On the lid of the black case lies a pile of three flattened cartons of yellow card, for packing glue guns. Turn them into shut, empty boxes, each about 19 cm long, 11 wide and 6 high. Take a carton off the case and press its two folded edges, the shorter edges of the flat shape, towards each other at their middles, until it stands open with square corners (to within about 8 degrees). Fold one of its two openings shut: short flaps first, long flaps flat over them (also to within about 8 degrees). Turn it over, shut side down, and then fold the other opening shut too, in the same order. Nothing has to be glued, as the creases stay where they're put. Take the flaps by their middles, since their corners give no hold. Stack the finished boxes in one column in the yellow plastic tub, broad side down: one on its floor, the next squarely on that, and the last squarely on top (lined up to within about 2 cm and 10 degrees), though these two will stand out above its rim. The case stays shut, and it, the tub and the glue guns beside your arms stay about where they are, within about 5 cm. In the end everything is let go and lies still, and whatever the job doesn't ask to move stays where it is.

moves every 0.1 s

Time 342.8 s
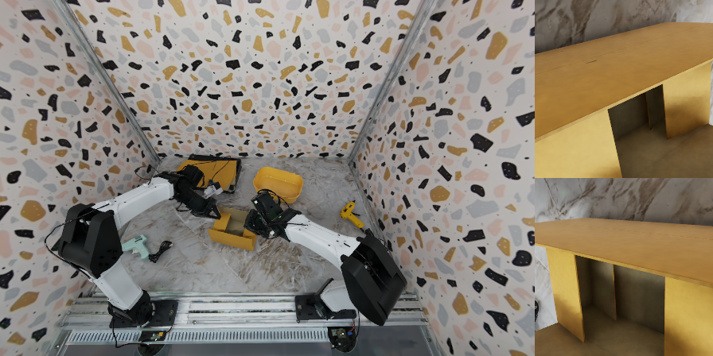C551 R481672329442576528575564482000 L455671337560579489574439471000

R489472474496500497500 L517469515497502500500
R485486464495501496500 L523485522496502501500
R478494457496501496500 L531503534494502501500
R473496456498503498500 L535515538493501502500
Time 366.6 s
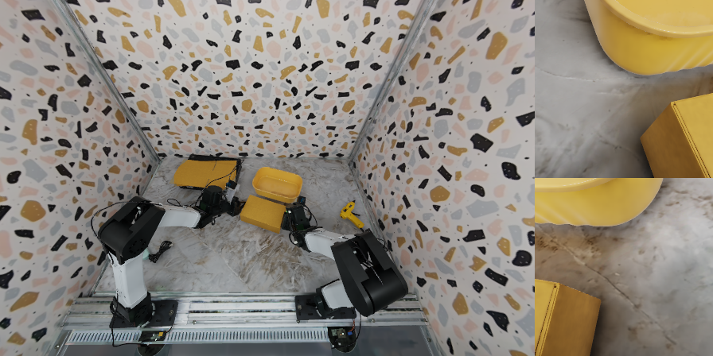C551 R529693349494573568597521487052 L473692369560554559578479441052

R491493505503497504500 L510501492499505499500
R491493505503497504500 L510502492499505499500
R491493505503497503500 L510502492499504499500
R491493505503497503500 L510502492499504499500
R492493505503497503500 L509501493499504499500
R491493505503497503500 L509501493499504499500
R492493505503497503500 L509501493499504499500
R492493505503497503500 L509501493499504499500
R491493505503497503500 L509502493499504499500
R492493505503497503500 L509502493499504499500
R492493505503497503500 L509501493499504499500
R495494503502498503500 L506502495499503499500
R499495502502498502500 L502503497
R503497500501499501500 L497504500499501500500
R507498498501500500500 L493504502499500500500
R507498498 L493504502
R507499497 L492505502
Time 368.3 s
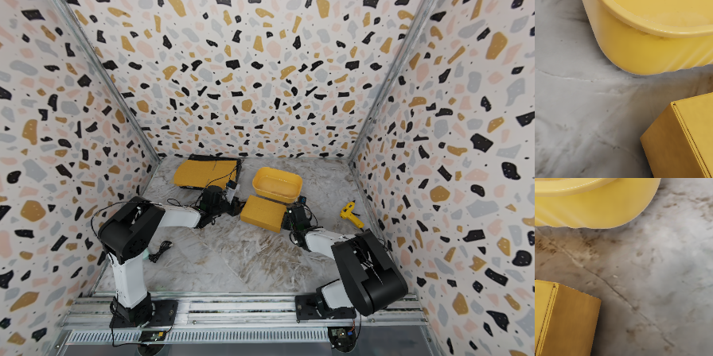C551 R530693349494573568597522486052 L473691369560554559578478441052

R505499494 L490505500
R503499490 L488505497
R502500487 L487505494
R501501483 L486505490
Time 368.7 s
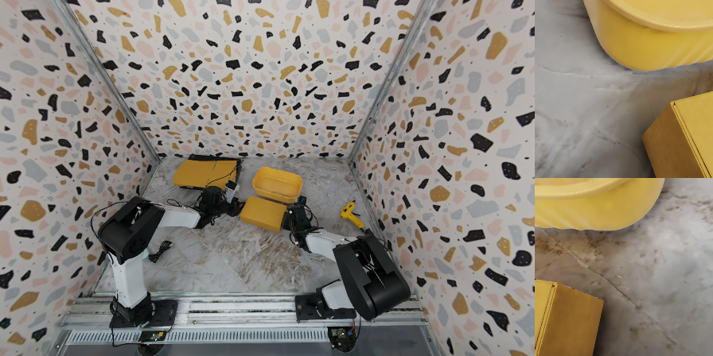C551 R529692349493571570597523487052 L472692368560554559577478441052

R501503485 L487503491
R503504488 L489502492
R503505491 L493502494
R501505492 L496502494
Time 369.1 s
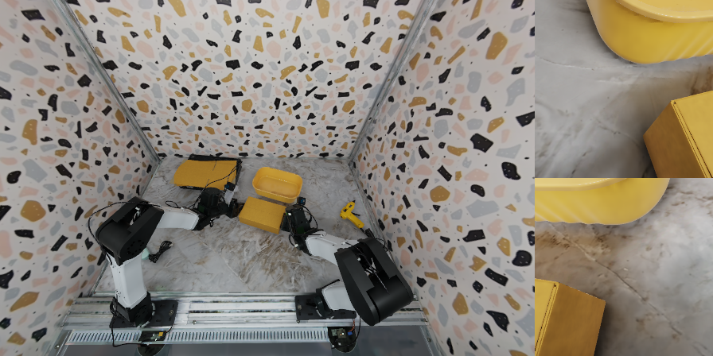C551 R528692347493571570597522488052 L471692367560554559578478441052

R498505493 L499501493
R496504495498500500500 L501501492
R494502497499499502500 L504500490500502500500
R492499500500498503500 L507500487500503500500
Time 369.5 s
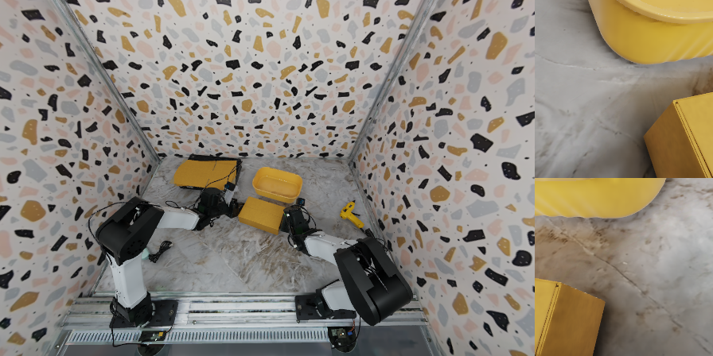C551 R528692347494572570597522486052 L471692367560554559578478442052

R491498501501497503500 L508500487500504500500
R489497501501497503500 L509499486499505499500
R489494501501497503500 L509498486499505499500
R490492501501497503500 L509496486499505499500
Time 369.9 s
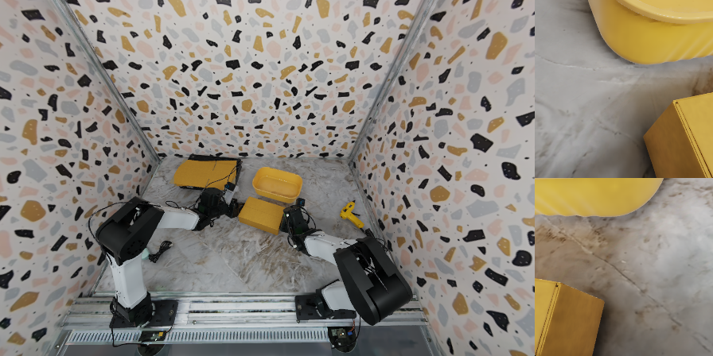C551 R528693346494572569597521485052 L471692367560554559578478442052

R490489502502496503500 L509492486499505499500
R490485502502496503500 L509489486499505499500
R489483502502496504500 L509486487500505499500
R489480503503496504500 L509485488500504499500
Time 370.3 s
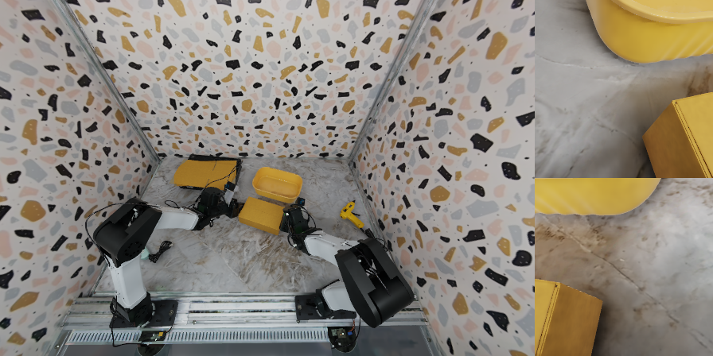C551 R528692346495573568597521485052 L471691366560555559578478442052

R489483503503496504500 L509487489500504499500
R489486503503496504500 L509490489500504499500
R489488503503496504500 L509493490500504499500
R489488503504496504500 L510493491500504498500
